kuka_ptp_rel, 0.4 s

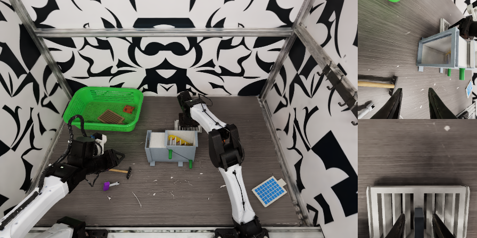R joints 22 141 123 -54 8 19, 522 -119 32, 33 -1 -94, 2 -100 1, 34. L joints -14 60 37 -22 19 -37, 274 176 136, 55 -48 -69, 7 -79 61, 34. Camera -108 -57 884, 62 -1 -79, -1 -100 1

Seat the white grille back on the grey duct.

R: PTP_REL {A1 -0.01, A2 0.27, A3 0.08, A4 0.08, A5 -0.08, A6 0.14}
R: GRIP(0.0)
L: GRIP(34.2)
